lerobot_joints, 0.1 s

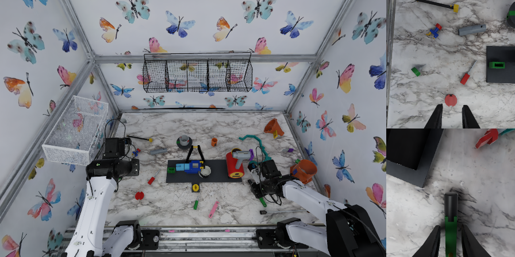R joints 14 69 26 -30 -2 -8, 208 -242 16, 28 12 -95, 38 -92 -1, 31. L joints 3 58 58 -61 1 2, 240 318 191, 48 1 -88, 2 -100 0, 26. Camera -114 60 881, 63 0 -77, -1 -100 0
{"right_j1.pos": 14.2, "right_j2.pos": 68.9, "right_j3.pos": 26.5, "right_j4.pos": -29.9, "right_j5.pos": -2.4, "right_j6.pos": -8.3, "right_grip.pos": 33, "left_j1.pos": 3.4, "left_j2.pos": 58.4, "left_j3.pos": 58.2, "left_j4.pos": -61.1, "left_j5.pos": 1.5, "left_j6.pos": 1.5, "left_grip.pos": 28}

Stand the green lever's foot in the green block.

{"right_j1.pos": 14.2, "right_j2.pos": 69.0, "right_j3.pos": 26.5, "right_j4.pos": -29.8, "right_j5.pos": -2.4, "right_j6.pos": -8.3, "right_grip.pos": 3, "left_j1.pos": 3.4, "left_j2.pos": 58.4, "left_j3.pos": 58.2, "left_j4.pos": -61.1, "left_j5.pos": 1.5, "left_j6.pos": 1.5, "left_grip.pos": 28}
